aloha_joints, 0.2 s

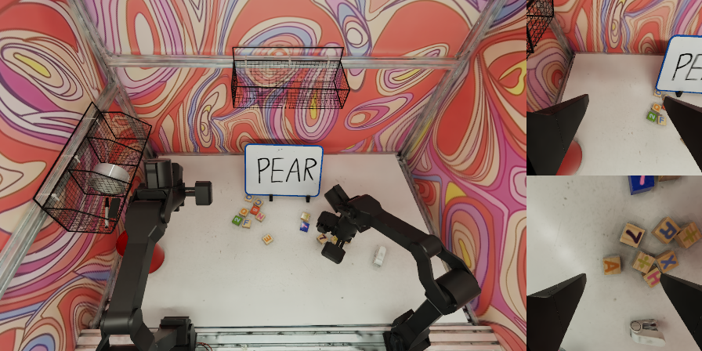R joints 26 99 69 -57 0 -32, 287 -165 75, 6 4 -100, 85 -53 3, 86. L joints 1 71 75 -45 1 0, 358 308 288, 75 -1 -66, 0 -100 1, 86. Camera -87 81 912, 62 0 -79, 0 -100 0
[0.013, 1.247, 1.313, -0.783, 0.016, 0.000, 1.00, 0.454, 1.722, 1.212, -0.989, -0.003, -0.559, 1.00]

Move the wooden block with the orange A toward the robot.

[0.013, 1.247, 1.313, -0.783, 0.016, 0.000, 1.00, 0.485, 1.761, 1.206, -1.008, 0.001, -0.599, 1.00]
